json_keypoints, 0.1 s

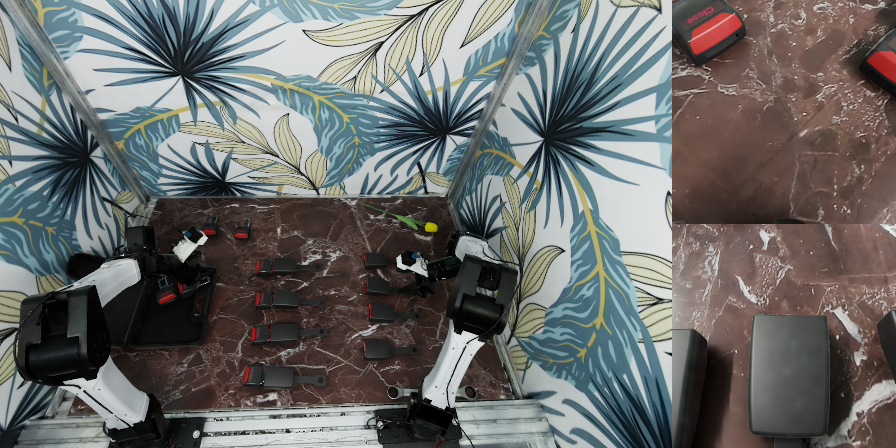R 352 -312 71, 8 77 -63, 99 -11 0, 65. L 421 267 81, 47 -55 -68, -74 -68 4, 72. Camera -74 -72 894, 61 -6 -79, -4 -100 4
{"right": {"points": [341.9, -404.0, 146.7, 309.5, -307.1, 70.7, 394.4, -316.4, 70.6]}, "left": {"points": [363.8, 333.8, 163.3, 386.8, 236.2, 83.0, 454.4, 298.3, 79.5]}}

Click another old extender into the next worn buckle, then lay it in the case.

{"right": {"points": [341.9, -404.0, 146.8, 309.1, -307.1, 70.7, 394.9, -316.5, 70.6]}, "left": {"points": [383.0, 299.8, 170.0, 441.1, 212.4, 95.7, 489.1, 291.2, 97.9]}}
